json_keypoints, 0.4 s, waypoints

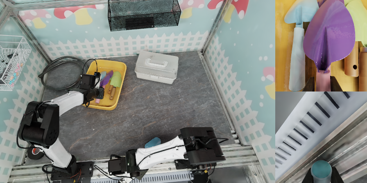R -11 -11 18, 1 -2 -100, 71 70 0, 25. L 424 182 44, 56 -15 -82, -25 -97 1, 22. Camera -82 -26 845, 52 -2 -85, -8 -100 -2
{"right": {"points": [-13.2, -9.5, 137.7, -27.3, -27.0, 17.8, 4.4, 4.2, 17.7]}, "left": {"points": [357.4, 200.3, 141.5, 419.3, 161.9, 43.9, 429.7, 202.3, 43.5]}}

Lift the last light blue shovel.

{"right": {"points": [-0.9, -16.1, 178.8, -10.0, -19.6, 58.7, 4.3, -5.6, 58.9]}, "left": {"points": [346.9, 200.5, 173.6, 406.2, 151.4, 76.5, 421.3, 211.4, 75.1]}}
